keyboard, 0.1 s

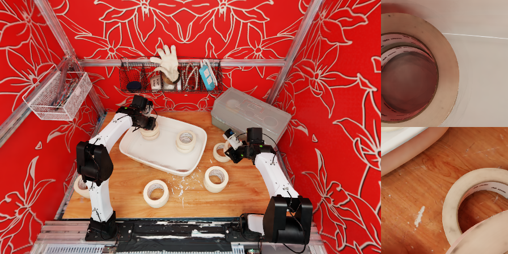R 189 727 457, -42 76 50, 78 1 63, 25. L -231 722 629, 12 86 49, 97 0 -25, 50. Camera 880, 0 76 65, 100 0 0

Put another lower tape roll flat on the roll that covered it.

R> a7 f7 w15 i1 e1 x14 L> d3 f9 w11
